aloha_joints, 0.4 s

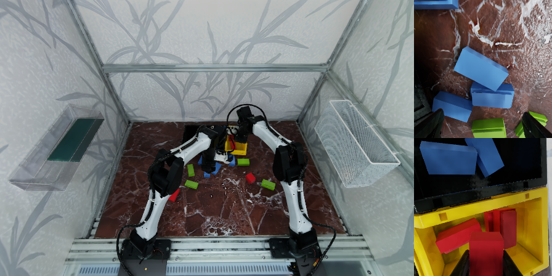R joints 19 137 122 -49 -4 -61, 539 -115 85, 38 21 -90, 92 -21 34, 31. L joints -35 130 112 -69 -1 59, 374 41 70, 5 -1 -100, -100 7 -5, 87. Camera -122 55 884, 64 0 -77, -1 -100 0
[-0.610, 2.268, 1.962, -1.198, -0.019, 1.024, 0.96, 0.331, 2.396, 2.133, -0.854, -0.071, -1.061, 0.34]

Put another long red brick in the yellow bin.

[-0.608, 2.282, 1.953, -1.223, -0.001, 1.027, 0.98, 0.329, 2.434, 2.123, -0.845, -0.091, -1.074, 0.00]
